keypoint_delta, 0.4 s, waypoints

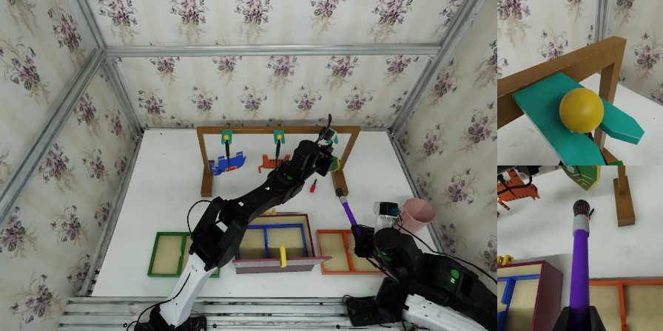R 299 700 319, -21 56 80, 95 30 4, 15. L 257 671 584, 67 22 71, 73 0 -69, 12. Camera 891, 0 79 61, 100 0 0

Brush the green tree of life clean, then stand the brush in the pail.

R471522504554471528522470518 L500500500491500508509500491
